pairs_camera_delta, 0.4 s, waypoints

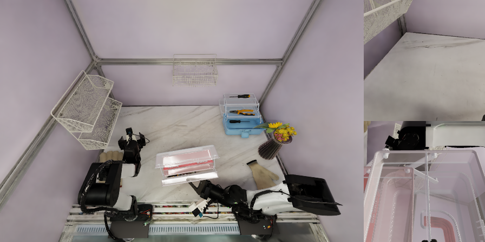R 34 255 644, -90 -40 15, -6 -23 -97, 3. L -300 91 884, -36 -55 76, 93 -20 30, 92. Camera 877, 1 -63 -78

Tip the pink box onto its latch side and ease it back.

R: position x=+3 y=-45 z=+11 rotation rx=-16.0 ry=-1.3 rz=+1.9 grip=-3 | L: position x=+0 y=+0 z=+0
